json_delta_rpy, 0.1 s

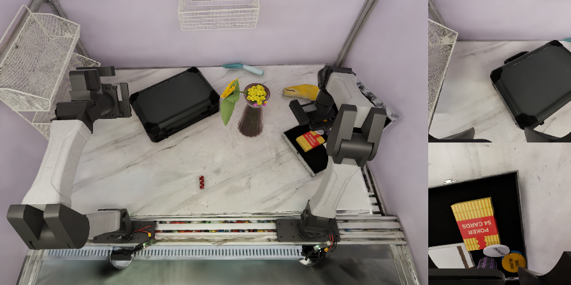R 380 -411 78, -5 -1 -100, 96 27 -5, 62. L 339 308 230, 74 2 -67, 2 -100 -1, 74. Camera -144 -16 887, 48 2 -88, -1 -100 -2

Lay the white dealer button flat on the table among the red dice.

{"right": {"position": {"x": -0.7, "y": 0.5, "z": -0.2}, "grip": 0.86}}
